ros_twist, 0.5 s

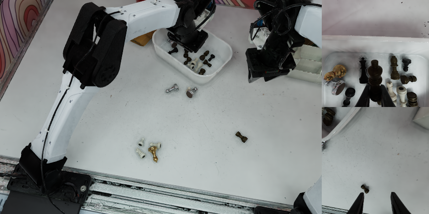R 331 -177 134, 5 2 -100, 29 -96 0, 39. L 484 4 53, 36 -22 -91, -51 -86 0, 18. Camera -121 3 717, 48 8 -87, 17 -98 1

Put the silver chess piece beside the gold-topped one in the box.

right_twist: {linear: {x: -0.027, y: -0.044, z: -0.001}, angular: {x: -0.01, y: 0.03, z: -0.13}}
right_gripper: {position: 0.040}
left_twist: {linear: {x: -0.063, y: 0.021, z: 0.106}, angular: {x: 0.07, y: 0.05, z: -0.20}}
left_gripper: {position: 0.034}
